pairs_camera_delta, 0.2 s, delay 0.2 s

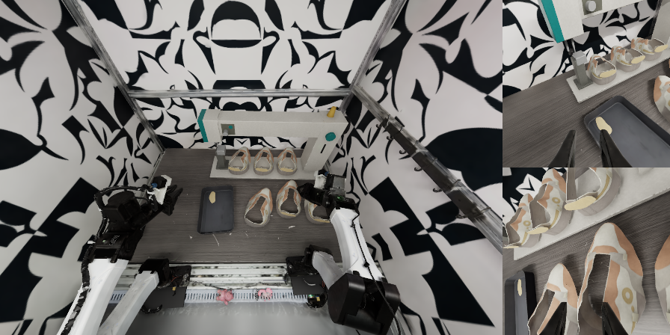R 237 107 727, -32 -7 94, 82 48 32, 31. L -292 86 609, 38 -47 80, 88 45 -15, 22. Camera 802, 1 -62 -78

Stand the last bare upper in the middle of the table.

R: position x=-4 y=-3 z=-4 rotation rx=+0.4 ry=-1.6 rz=-0.2 grip=+1 | L: rotation rx=-0.1 ry=+0.0 rz=+0.1 grip=-1
